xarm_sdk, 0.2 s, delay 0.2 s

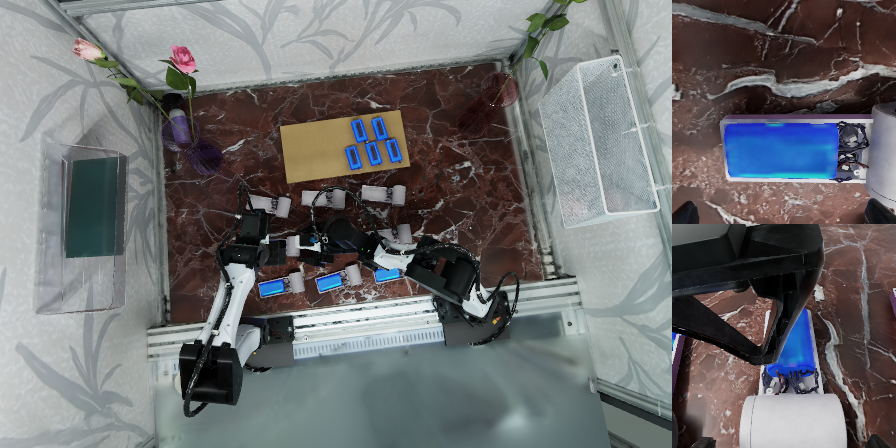R 227 160 40, 9 90 -42, 99 -11 -2, 76. L 221 259 59, 14 -2 -99, -10 -99 0, 85. Camera 108 72 1103, 16 -2 -99, -11 -99 0
right.set_servo_cartesian([226.9, 160.3, 40.3, -177.7, -65.0, 81.8])
right.set_gripper_position(683)
left.set_servo_cartesian([220.8, 259.2, 59.1, 179.9, -8.1, -5.7])
left.set_gripper_position(771)

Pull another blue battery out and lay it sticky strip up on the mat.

right.set_servo_cartesian([229.0, 172.8, 34.6, -178.3, -65.9, 81.7])
right.set_gripper_position(655)
left.set_servo_cartesian([237.2, 259.4, 39.6, 179.7, -8.7, -5.7])
left.set_gripper_position(779)
